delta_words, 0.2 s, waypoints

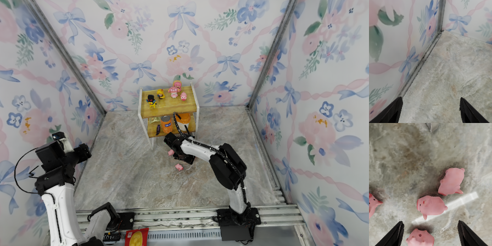R -19 833 401, 11 97 23, 90 1 -44, 68. L -513 611 338, -36 57 74, 90 0 44, 77. Camera 892, -3 78 62, 100 3 0

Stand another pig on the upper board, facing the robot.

R right 3 down 25 away 6 cw 2 open 1 L up 1 tipaway 0 close 1
